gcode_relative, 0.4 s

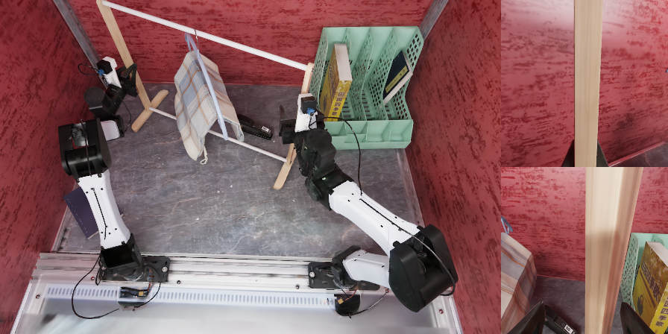R 377 -144 316, 98 18 -2, 18 -98 1, 68. L 616 384 224, 90 -37 23, -38 -92 1, 13. Camera -146 -41 941, 48 2 -88, 4 -100 0

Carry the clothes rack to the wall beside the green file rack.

T1 G91 G1 X-0.9 Y0.3 Z-0.5 A-0.9 B0.0 C-15.8 S69.3
T2 G91 G1 X-0.1 Y0.1 Z1.2 A-0.3 B-0.4 C-0.1 S6.2
